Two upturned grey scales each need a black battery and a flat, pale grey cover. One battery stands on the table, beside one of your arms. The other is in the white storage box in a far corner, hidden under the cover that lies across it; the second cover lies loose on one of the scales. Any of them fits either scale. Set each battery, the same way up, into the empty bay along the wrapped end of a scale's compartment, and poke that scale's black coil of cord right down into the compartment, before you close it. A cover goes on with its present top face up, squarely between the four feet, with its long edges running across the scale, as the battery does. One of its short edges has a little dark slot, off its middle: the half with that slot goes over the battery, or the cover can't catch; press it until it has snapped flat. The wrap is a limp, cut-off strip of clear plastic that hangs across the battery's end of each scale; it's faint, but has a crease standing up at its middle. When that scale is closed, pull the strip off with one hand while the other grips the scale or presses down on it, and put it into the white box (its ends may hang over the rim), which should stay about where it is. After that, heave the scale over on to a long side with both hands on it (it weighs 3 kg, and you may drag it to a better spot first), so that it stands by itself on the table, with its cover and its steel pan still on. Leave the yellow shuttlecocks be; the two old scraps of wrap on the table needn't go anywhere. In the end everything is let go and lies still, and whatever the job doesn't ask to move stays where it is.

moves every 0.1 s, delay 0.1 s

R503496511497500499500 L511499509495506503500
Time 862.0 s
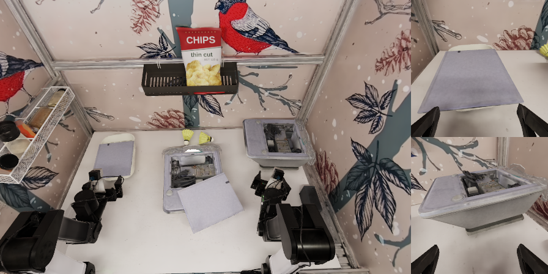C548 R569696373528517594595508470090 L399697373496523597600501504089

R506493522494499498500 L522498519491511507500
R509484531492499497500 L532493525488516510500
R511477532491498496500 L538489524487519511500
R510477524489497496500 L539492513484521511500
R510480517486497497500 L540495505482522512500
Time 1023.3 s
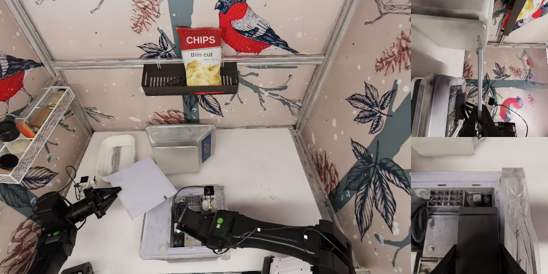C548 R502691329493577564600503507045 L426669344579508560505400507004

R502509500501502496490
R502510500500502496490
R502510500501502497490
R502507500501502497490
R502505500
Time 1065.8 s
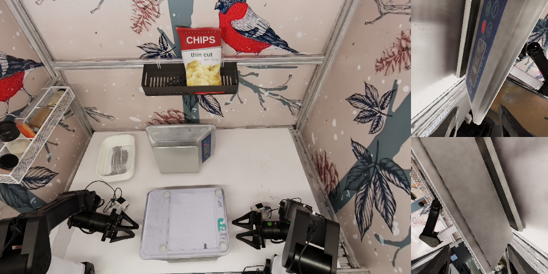C548 R525698318406531514524589460062 L438696318591540490541413527045

L509495488492497491500
L507493490492498492500
L506491492492498493500
L506490494493498494500
L506489493493498494500
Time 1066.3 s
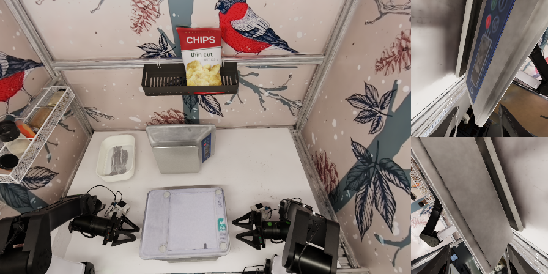C548 R525698318406531514524589460062 L439698317592537490538412529045

L505490493493498494500
L505490493492498495500
L505490493492499496500
L504492493493499497500
L502494494494499498500
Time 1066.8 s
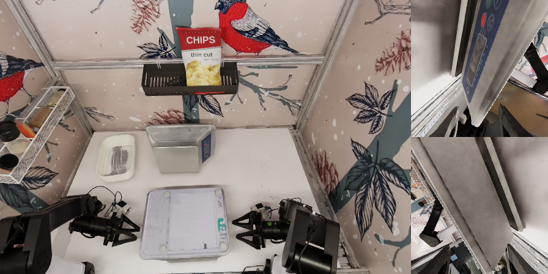C548 R525698318406531514524589460062 L440696316594533490534411531045

L501497496496499499500
L500498498
hold
hold
hold
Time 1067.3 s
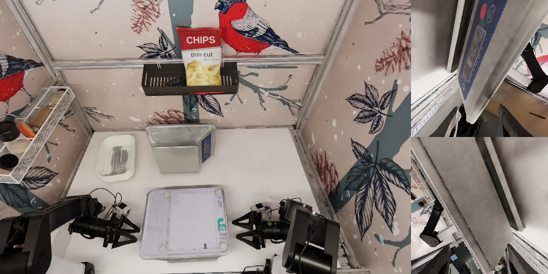C548 R525698318406531514524589460062 L440695315594531490533412535045

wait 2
R492500500 L508501501
R483501500500501500500 L517502501
R478500501 L522502502
R479499505 L521502508
R487498511499504502500 L514502513501497499500
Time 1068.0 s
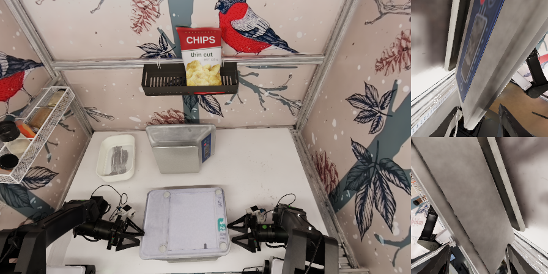C548 R519699315406533512526588461062 L445696312594533487535413534045

R489498512498504502500 L512502514500497499500
R489497512499503502500 L512502513501497499500
R488497509 L513502510502498499500
R492496510502502502500 L509500511504498498500
R494495509502501503500 L507498512505499497500
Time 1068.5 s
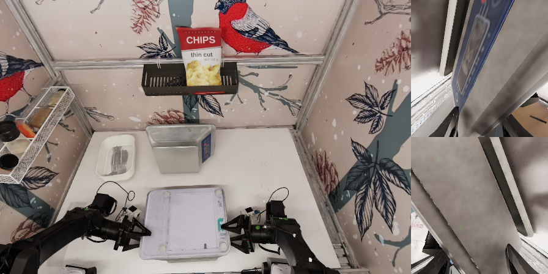C548 R515700315406533513525587458062 L450697313594533488535414537045

R494495506502499505500 L507497511505500496500
R493494503503498505500 L507498507505501495500
R493492502504497506500 L507496506506502494500
R493489502506496507500 L507493506507503493500
R494489502506496506500 L506492507507502493500
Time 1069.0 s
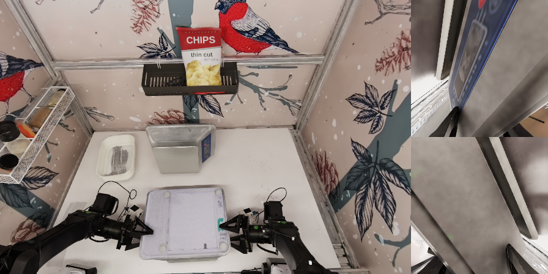C548 R513701315406531512522586455062 L451697314594531488533414538045

R494489502506496506500 L506492507507502494500
R494488502506497506500 L505491506507502494500
R494488502506497506500 L505491506507502494500
R494488502507496505500 L505491506507502494500
R494488502507496505500 L505491506507502494500
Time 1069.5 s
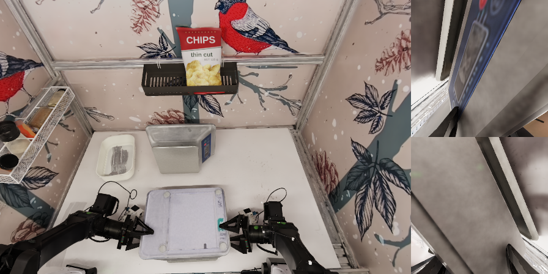C548 R513701315405530513521586454063 L452698314594531488533413538045

R495488502506496505500 L505491506507503494500
R495488502506496505500 L505490506507503494500
R492478497509494510500 L508479503509505490500
R490467491512492515500 L510467501511507485500
R490457493512492517500 L510458502509506483500
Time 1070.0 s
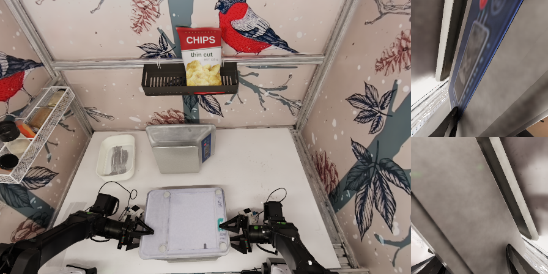C548 R513701315406530513522587456063 L452698314595530488533413537046

R489448495510490521500 L510450504508506480500
R489445498503491521500 L510446508503504481500
R489441502499492522500 L509442511498502482500
R489435506494493522500 L509436516493500483500
R488430509490494523500 L508433518489499484500
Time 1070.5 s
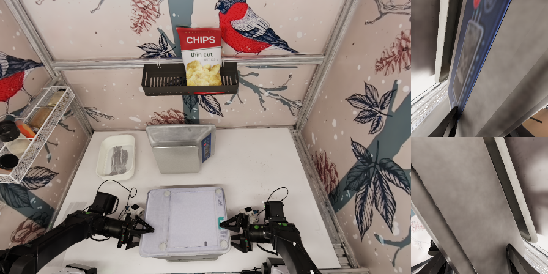C548 R514698317406532515522586454064 L452694316595530490531415542046

R488427512488493524500 L508433520486499484500
R487427512487493524500 L508433520485499484500
R487427515486493524500 L508433522483499483500
R487427516486494524500 L508433524481499483500
R486429518485494524500 L509434526480499483500
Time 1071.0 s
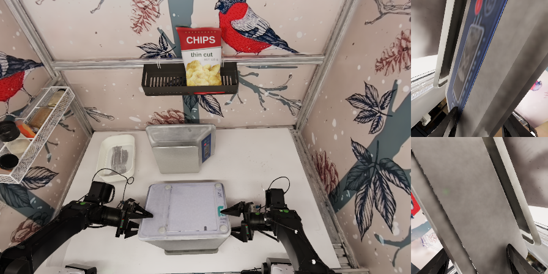C548 R514689325407532515514573433064 L451686324595532496527429565046

R486431519484494524500 L509435526480499483500
R485434519484494524500 L510438526480499483500
R485436519484493523500 L510440526480500483500
R484439520484494523500 L511444527480500483500
R483442521484494522500 L511446528480500484500
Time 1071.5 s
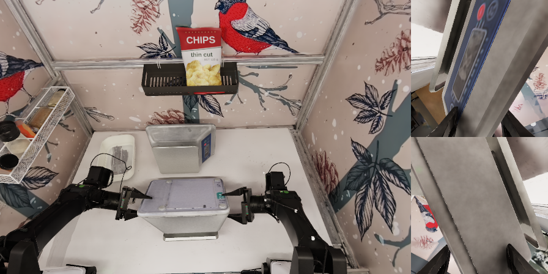C548 R515681337406532515504552415064 L450679336595532500517451586046

R483447521483495521500 L511451528480499484500
R483452522482495519500 L511455528479499485500
R482458522480496518500 L512462528479498487500
R482465522479497516500 L512467529478498488500
R482471519482496514500 L513471528483499489500
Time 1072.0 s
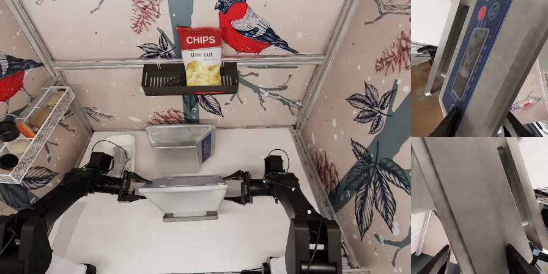C548 R515676349405529515494527404063 L450675349595530502505478598046

R482475520487496511500 L512478527487500491500
R482479519492495509500 L511484526492501493500
R481482518495494508500 L512488525494502494500
R480483517498493507500 L513490523497503494500
R480483515499493507500 L513491521498503494500
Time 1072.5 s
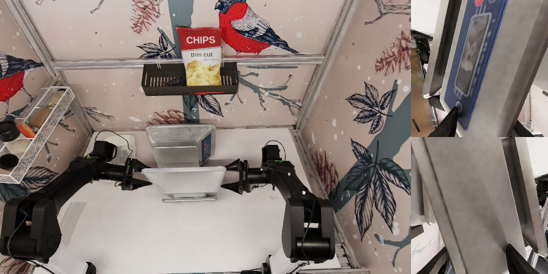C548 R514675360405527513490514401063 L451673360596527503500490600047

R479484512500492507500 L513493517498504495500
R479484511500492507500 L513494515498504495500
R479485508501492507500 L512495512498504495500
R479485506501492507500 L512496509498504495500
R479488507501493506500 L511499510498504496500
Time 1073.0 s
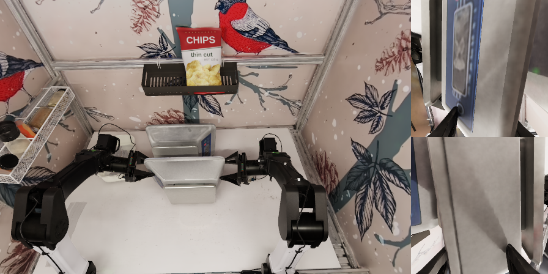C548 R514675367404526513490512401063 L452673368597526504499490599047

R479492510500493505500 L511503514498503498500
R484497510501496502500 L505508513498501500500
R489500509501498499500 L501511510497499503500
R492502506502499497500 L498513508498498505500
R492503506501500497500 L497514508498497505500
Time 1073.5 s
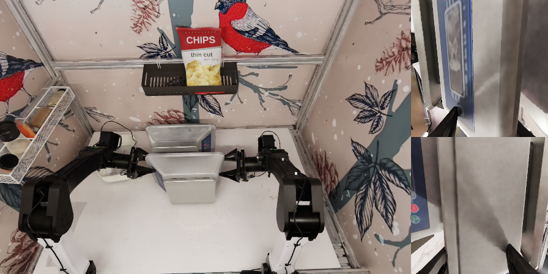C548 R513677371404526512490511401064 L452674372597525504498491600047

R497504507501500497500 L493514508498497506500
R500504507502501496500 L490515508498496506500
R503504508502501496500 L487515508498496506500
R505503508503501496500 L486515508498496507500
R507501509503502496500 L484515508497495507500
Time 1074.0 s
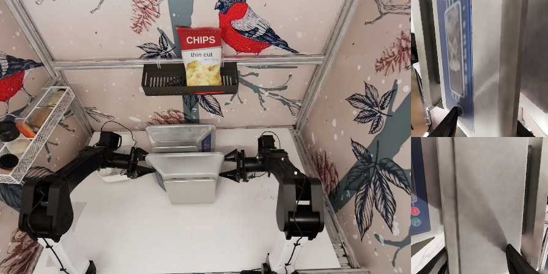C548 R514678371405527512490510401063 L451674372597525504498491600046

R508501508503502496500 L483515508497495507500
R510500509504502496500 L484514508498495507500
R507499509504501496500 L487514508499496507500
R504499508504501497500 L490513508499497507500
R501498508505500497500 L491513508499497507500
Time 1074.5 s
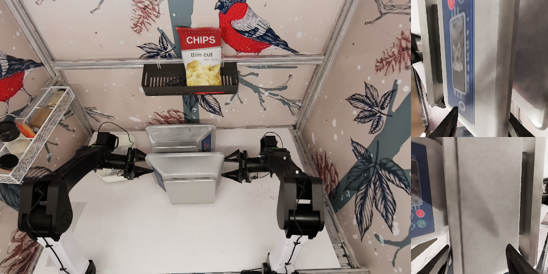C548 R516679371405529513489508401063 L449675372596526505497493600046

R501498508505500498500 L492513508499497506500
R501498508505500498500 L492513508499497506500
R501498508505501498500 L492513508499497506500
R501498507504501498500 L493511507499497506500
R500498506503500498500 L495507504500498504500
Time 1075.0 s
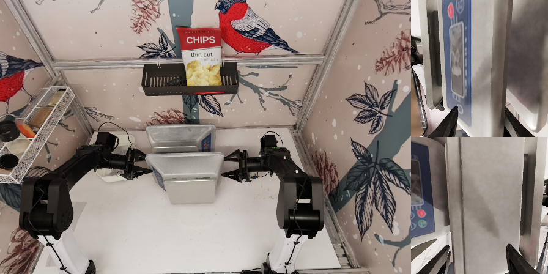C548 R516679372406530514489511401063 L447677374595529507495494600046

R500497504 L498503502
R500498502
hold
R499502498
R499502498
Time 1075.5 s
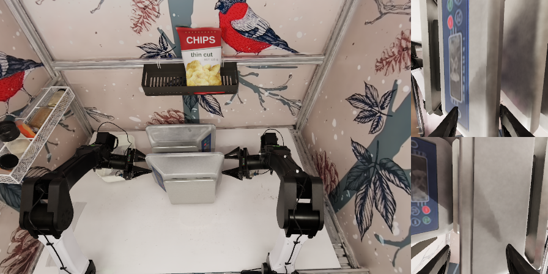C548 R516678374406531515489513402063 L447678374595532508494493600046

R500502498
R500502499
hold
hold
hold
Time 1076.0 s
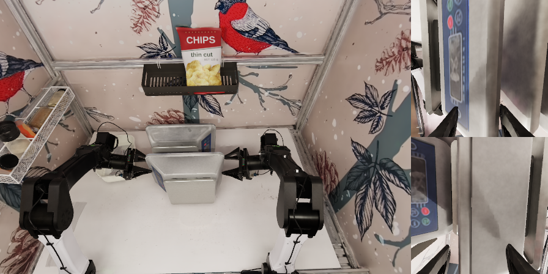C548 R516678373406531514489512401063 L447678374595532508494493600046

hold
R500500499500501501512 L500499500500500500519
R500500499500500501512 L500499500500500500519
R500500499500500501506 L500499500500500500510
R500498500
R500498500
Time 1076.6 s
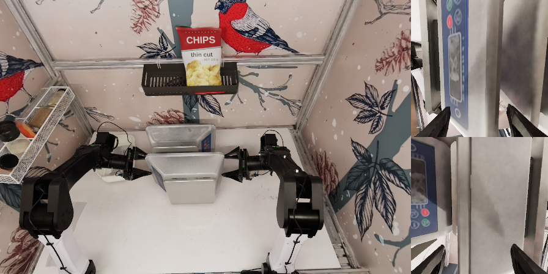C548 R516679373406531514489512401075 L447678374595532508494493600064

R500498500
R512497499500504501500 L487498498500496500500
R524495499500508501500 L475497496500492500500
R523495499500508500500 L477497496500493500500
R523490498502508500500 L477495492500493500500
R520487497503507500500 L482493491501494500500
R520488496503507500500 L481494489500494500500
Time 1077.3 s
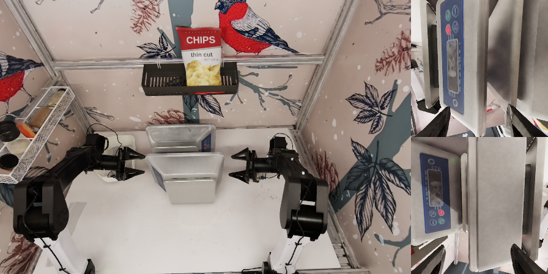C548 R524680374408532522480511403075 L438678375593532516486493599064

R516490497502505500500 L486495491501495500500
R513491497502504500500 L489495492501496500500
R510492497502503500500 L492497490500497500500
R510491496502503500500 L491497491500496499500
R511491496502503500500 L490497492500496500500
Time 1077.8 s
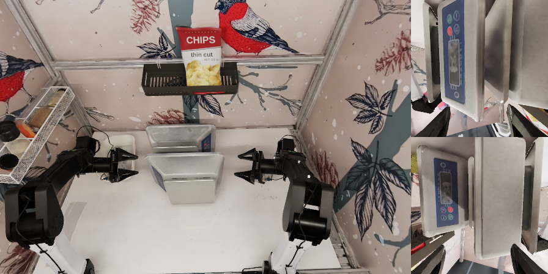C548 R531679374410532529473510404075 L432677374592532522479493597064

R509491495503503500500 L492496492500497500500
R508491495503503500500 L493496493500497500500
R508491495503502500500 L493496492
R507490497503502500500 L494497492500498499500
R504491498503501500500 L497497492
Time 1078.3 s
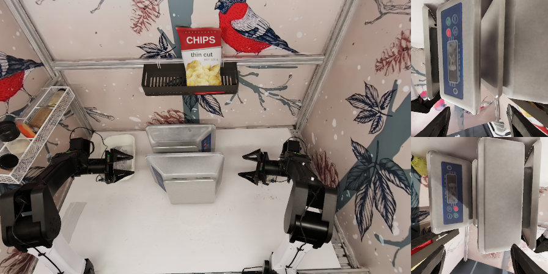C548 R535679373411532533469510406075 L428676374591532527474492596064

R501491498503500500500 L501497492
R500491497503500500500 L503497491
R500491497503500500500 L503497492
R500491497503500500500 L502497492
R500492498 L502497494
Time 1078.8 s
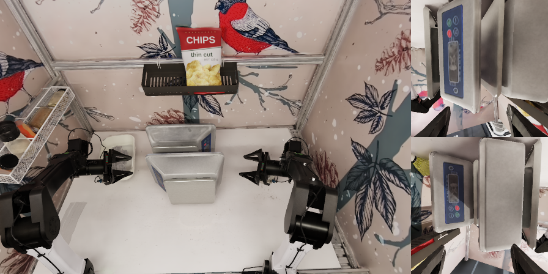C548 R535678373411532533468511406075 L427676373591532527474493596064

R500495498 L502498496
R500498499 L501499498
hold
hold
hold
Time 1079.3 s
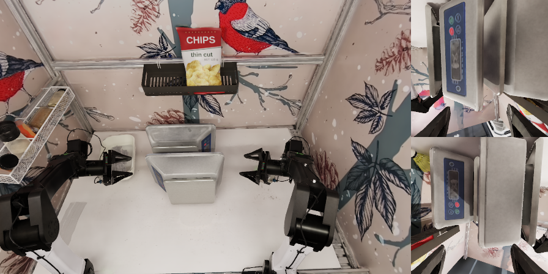C548 R535676373411531534468512406075 L428676372591531527474492596064

hold
hold
hold
hold
hold
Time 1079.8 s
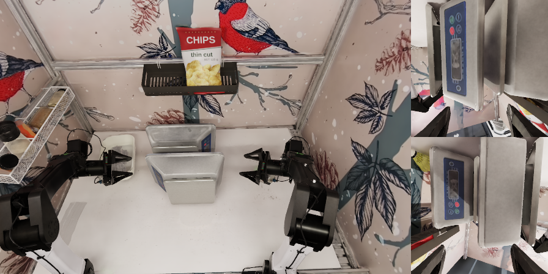C548 R535676373411531534468512406075 L428676372591531527474493596064

hold
hold
hold
hold
hold
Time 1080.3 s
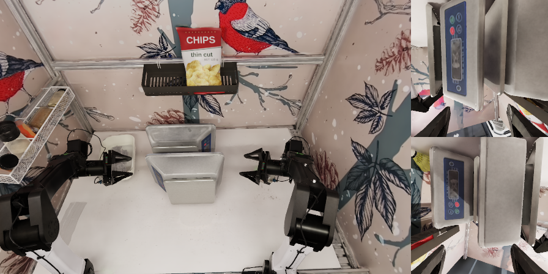C548 R535676373411531534468512406075 L428676372591531527474493596064

done
